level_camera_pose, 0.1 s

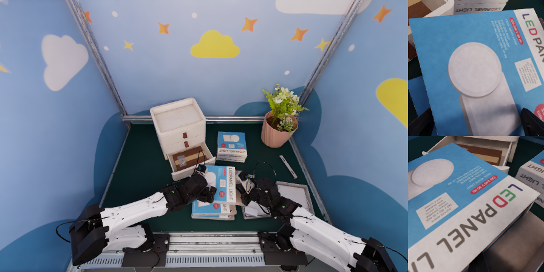R 166 770 342, -62 52 59, 70 3 71, 0. L 18 756 331, 47 70 54, 87 -27 -41, 93. Camera 897, 1 76 65, 100 -1 0
R542693336438552559570503571000 L505689333547570554587473459093

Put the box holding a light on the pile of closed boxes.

R538683341426542553559502581000 L517679340563558552577464448093
